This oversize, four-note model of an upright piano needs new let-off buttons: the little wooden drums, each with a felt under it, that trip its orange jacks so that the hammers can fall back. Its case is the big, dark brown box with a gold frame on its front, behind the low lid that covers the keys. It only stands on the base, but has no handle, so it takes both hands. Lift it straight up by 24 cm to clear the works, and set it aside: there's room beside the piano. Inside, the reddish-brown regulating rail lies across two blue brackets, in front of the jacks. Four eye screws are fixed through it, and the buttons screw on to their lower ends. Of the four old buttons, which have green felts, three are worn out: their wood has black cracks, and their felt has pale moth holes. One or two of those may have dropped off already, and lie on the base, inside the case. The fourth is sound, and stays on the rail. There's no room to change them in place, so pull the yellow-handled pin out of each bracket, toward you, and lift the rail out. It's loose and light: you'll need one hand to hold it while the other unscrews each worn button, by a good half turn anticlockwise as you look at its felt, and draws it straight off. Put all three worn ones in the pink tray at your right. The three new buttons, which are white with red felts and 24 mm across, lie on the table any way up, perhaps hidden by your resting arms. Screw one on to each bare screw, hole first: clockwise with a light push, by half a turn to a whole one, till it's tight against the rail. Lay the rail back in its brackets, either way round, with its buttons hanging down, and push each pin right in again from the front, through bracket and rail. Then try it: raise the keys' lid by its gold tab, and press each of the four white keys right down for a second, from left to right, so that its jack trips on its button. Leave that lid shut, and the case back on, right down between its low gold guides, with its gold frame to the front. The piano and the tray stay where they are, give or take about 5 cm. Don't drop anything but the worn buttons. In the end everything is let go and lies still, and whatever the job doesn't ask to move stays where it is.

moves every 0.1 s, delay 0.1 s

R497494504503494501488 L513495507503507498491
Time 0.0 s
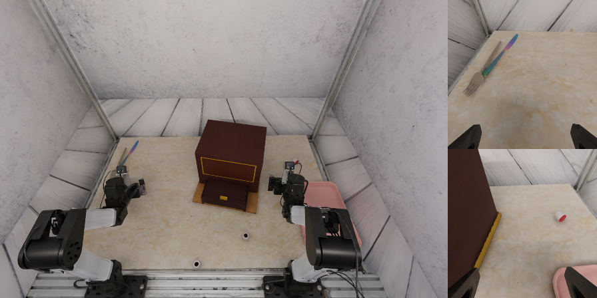C548 R563696382506543590600501493093 L394699383485547587599504515092

R494489508506489503488 L526489514505514497491
R494487509507488503494 L526488516506514497495
R490482512510484503488 L533483521508517496490
R487476515512481503488 L537478525510520496490
R488475516512483503493 L533478523510518497494
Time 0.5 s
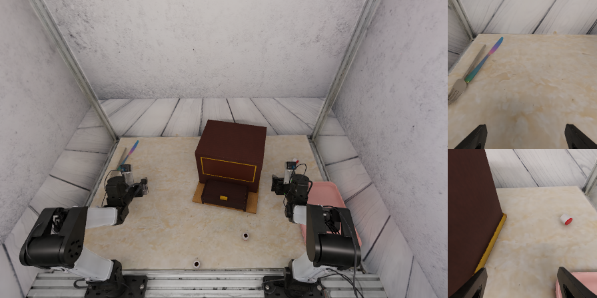C548 R563695383494540591600505504070 L402698386500544590600499501075

R486471517513482503488 L536476524511519496490
R485470517514480503488 L539476524511521496491
R487474515513483502493 L534478522510519496495
R487473514513482503488 L536476522511520496490
R485472514514480503488 L539475522511521496490
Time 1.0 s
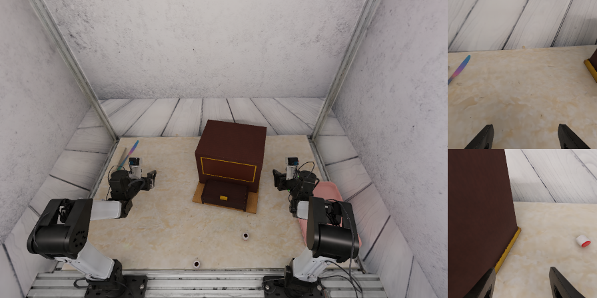C548 R560689388476530592597509522054 L413693393521536591598493480062

R488473513513482502493 L535478519510519497494
R488473512514482502488 L538476520511520496490
R487472511514480503488 L539476520511521496490
R488476510512483502493 L535479518510519496495
R489475510512482503488 L537478518511520496490
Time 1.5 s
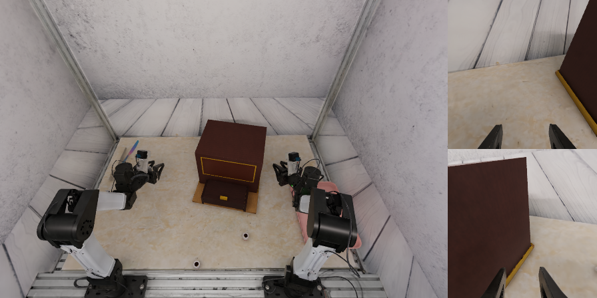C548 R558683393458517589591509542036 L426687401543527586590490458047

R487474509513481504488 L539477517511521495490
R490477508511483503493 L534479515510519496494
R490477508511482504487 L537478516511520496490
R489475508511481504488 L539477516511521495490
R490479507510483503493 L534481514509518496495
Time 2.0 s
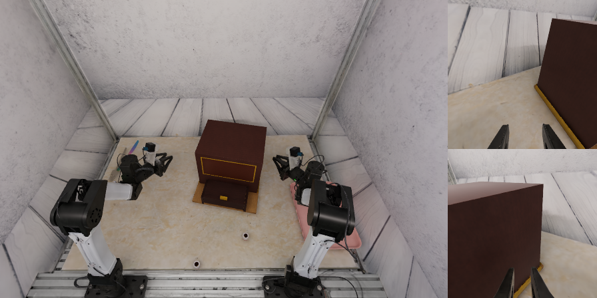C548 R554676397441505580581506559012 L438681407562516577578491438028

R490480506510483504488 L536481513509520495490
R490479505510482504488 L538480513509521495491
R492481505509484504500 L533483513508519495494
R495486502506489502500 L534484512508519495490
R497491498504493501500 L533485509507519495491
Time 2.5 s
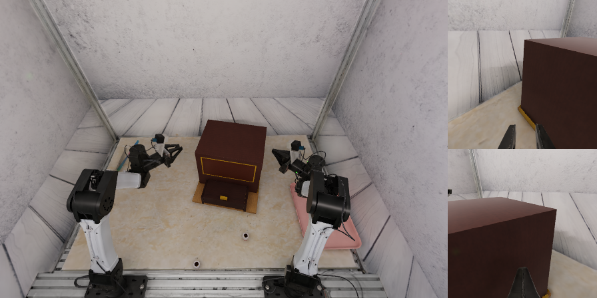C548 R552671401427494569569502573000 L450676413578505562562494422015

R499494498502496500500 L532485510507518495495
R501496500 L524490505505514497500
R501498502 L520492503504512497490
R502498502 L517494503503510498491
R502499502 L517494505503510498500
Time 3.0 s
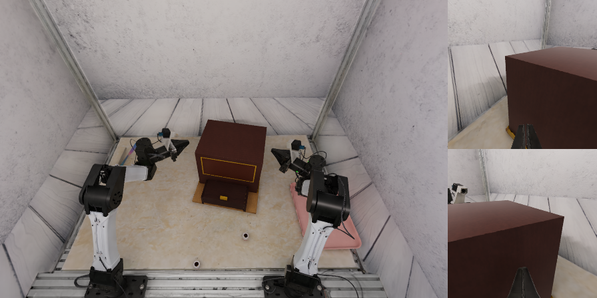C548 R551669400425493566566500575000 L459671417587498549548497413000

R502501501 L516496504503509498500
R501502501 L514497504502508498500
L512498503502507498500
L512498503501506498500
L512498503502506498500
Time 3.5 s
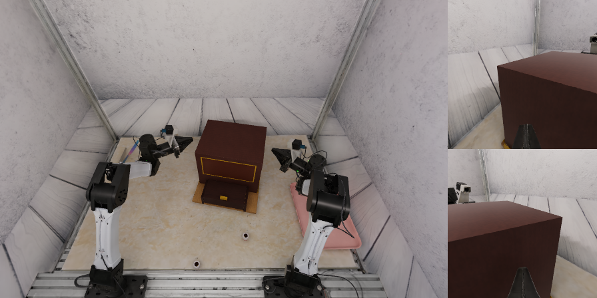C548 R551669400425493566566501575000 L463670419591495541541498409000

L511498503502506499500
L508500502501504499500
L505501501
L504502501
L504502501
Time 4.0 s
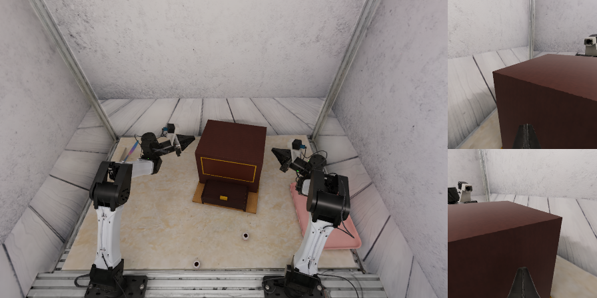C548 R551669400425493566566501575000 L465669419592493538538499407000

L504502501
L504502501
L503502501
L502502501
hold
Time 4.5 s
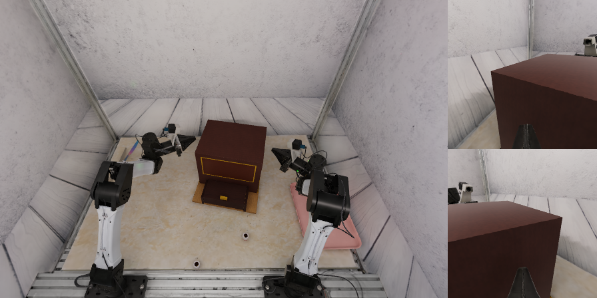C548 R551669400425493566566501575000 L466669420593493537537499407000

hold
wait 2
R492501500 L507502497
R485502500 L513504494
R480503499 L519506492
R476504499 L521509491
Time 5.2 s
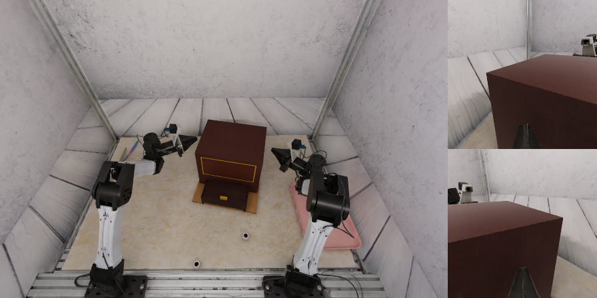C548 R549669400424492565565501576000 L470669418594492534534500406000

R475504499 L519509493
R478502501 L516508496
R485501501 L509506498499497501500
R491500499 L507507497
R491500497 L507507495
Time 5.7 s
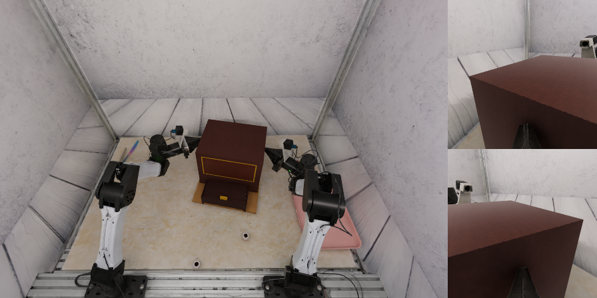C548 R544670402425492566566501575000 L474669417593492536536499407000

R491494496499500500500 L507501495
R491488495497499501500 L507495495497501502500
R491482495497499501500 L507490495496501502500
R491476495497499500500 L506483494495501502500
R490478495 L506480494
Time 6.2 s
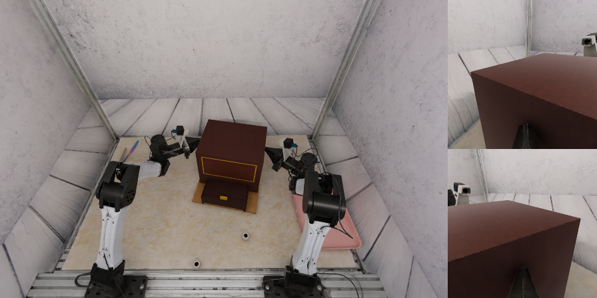C548 R544669402426495568567505574000 L474671418593495537537495407000

R490482495 L506477494
R491487496 L506477494
R491489496503498499500 L506477493504501500500
R490488496503498499500 L505477493504501500500
R491488496503498499500 L505477493504501500500
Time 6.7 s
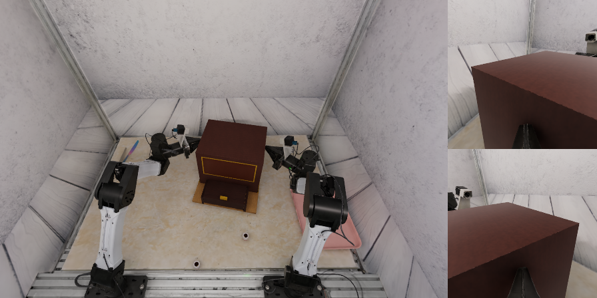C548 R544667402427496568568507573000 L474671418592497538538492408000

R491489496503498499500 L505478493504501500500
R492490496503498499500 L505483493505502500500
R493493497503498500500 L505490494503502500500
R493496497502497500500 L506498494
R493498497501497500500 L506502495
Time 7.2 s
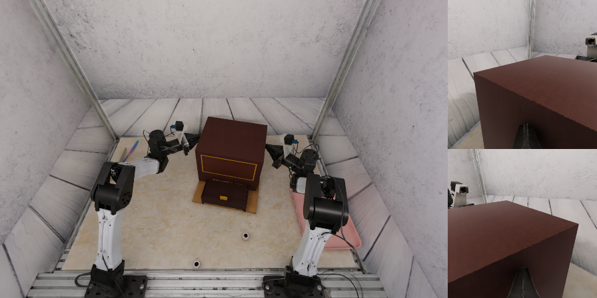C548 R544665402428495569569505572000 L474665418592496539539496408000

R494499497501497500500 L506502495
R494499497 L506502495
R494499497 L506502495
R494500497 L505502495
R495501498 L505502496
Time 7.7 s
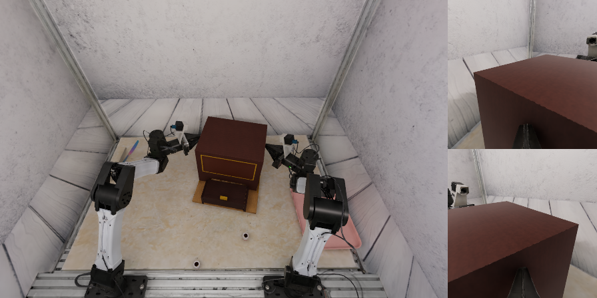C548 R544664402428494569569504573000 L474665418592496539539496408000

R495501498 L505502496
R495502498 L505502496
R495502498 L505502496
R495502498 L505502496
R495502498 L505502496
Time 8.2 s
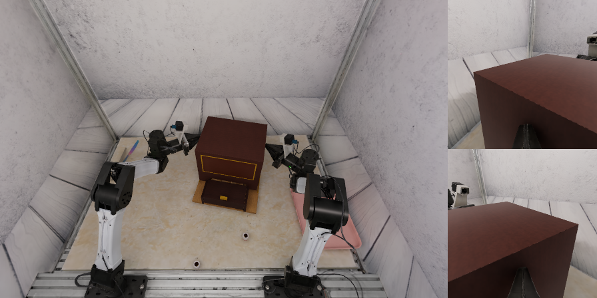C548 R544664402428494569569504573000 L474665418592496539539496408000

R495502498 L505502496
R495502498 L505502496
R495502498 L505502496
R495502498 L505502496
R495502498 L505502496
R495502498 L505502496
R495488498498498500500 L505490496499503499500
R494475498497498500500 L504477496498503499500
